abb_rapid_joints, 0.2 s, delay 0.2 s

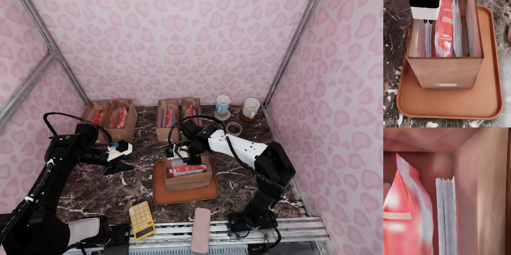R joints 40 94 70 -47 -13 -53, 256 -43 123, 8 37 -92, 99 7 11, 6. L joints 0 72 65 -76 52 84, 208 170 232, 4 -78 -62, -100 -5 0, 40. Camera -137 -26 881, 61 -7 -79, -10 -100 1
T_ROB_R: MoveAbsJ [39.9,94.3,70.3,-47.0,-13.0,-53.3], vmax, fine, tool0;
T_ROB_R: g_MoveTo 5.7;
T_ROB_L: MoveAbsJ [-0.2,72.3,64.5,-76.4,51.8,83.8], vmax, fine, tool0;
T_ROB_L: g_MoveTo 39.5;

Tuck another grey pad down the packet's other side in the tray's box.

T_ROB_R: MoveAbsJ [39.1,94.1,69.1,-46.6,-13.1,-53.2], vmax, fine, tool0;
T_ROB_R: g_MoveTo 1.9;
T_ROB_L: g_MoveTo 40.5;
